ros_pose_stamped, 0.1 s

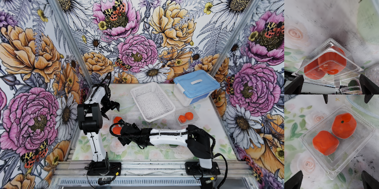R 197 184 106, 47 51 -72, 73 -68 0, 94. L 337 287 104, -23 -26 -94, 72 -69 2, 93. Camera -120 74 891, 64 0 -77, 0 -100 0
right_pose: {position: {x: 0.1968, y: 0.1843, z: 0.1060}, orientation: {x: -0.849, y: -0.370, z: -0.345, w: 0.152}}
right_gripper: {position: 0.0935}
left_pose: {position: {x: 0.3374, y: 0.2865, z: 0.1040}, orientation: {x: 0.906, y: 0.386, z: -0.159, w: 0.076}}
left_gripper: {position: 0.0928}

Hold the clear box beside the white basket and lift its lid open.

right_pose: {position: {x: 0.2009, y: 0.1867, z: 0.0900}, orientation: {x: -0.852, y: -0.366, z: -0.345, w: 0.144}}
right_gripper: {position: 0.0934}
left_pose: {position: {x: 0.3356, y: 0.2865, z: 0.1034}, orientation: {x: 0.905, y: 0.385, z: -0.165, w: 0.070}}
left_gripper: {position: 0.0933}
